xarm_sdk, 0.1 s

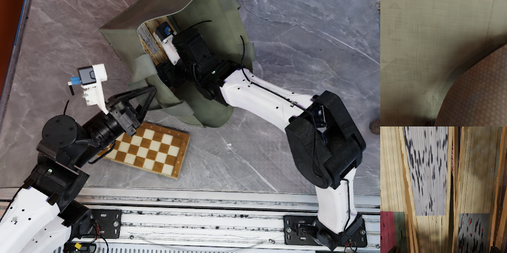R 418 100 90, 53 55 -64, 70 -72 -3, 71. L 253 118 253, 71 -71 -1, -44 -46 77, 18. Camera -2 22 817, 31 2 -95, 3 -100 -1
right.set_servo_cartesian([417.6, 99.7, 89.6, -177.2, -49.9, 42.1])
right.set_gripper_position(641)
left.set_servo_cartesian([253.5, 117.6, 253.4, 90.9, -39.4, 44.4])
left.set_gripper_position(164)

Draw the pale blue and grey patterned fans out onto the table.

right.set_servo_cartesian([423.3, 106.1, 87.3, -177.1, -50.8, 42.1])
right.set_gripper_position(649)
left.set_servo_cartesian([253.3, 116.5, 251.7, 91.6, -39.1, 43.8])
left.set_gripper_position(0)
